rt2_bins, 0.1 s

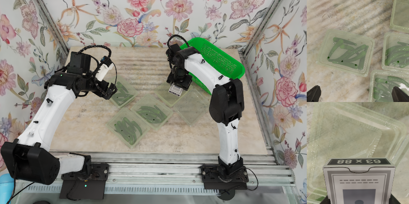R 399 -111 115, 12 -1 -99, -43 -90 -4, 61. L 318 211 230, 51 -33 -80, -55 -84 -1, 90. Camera -148 13 885, 51 0 -86, 1 -100 1

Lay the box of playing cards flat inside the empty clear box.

0 130 130 127 128 129 121 101 128 128 128 128 128 128 10
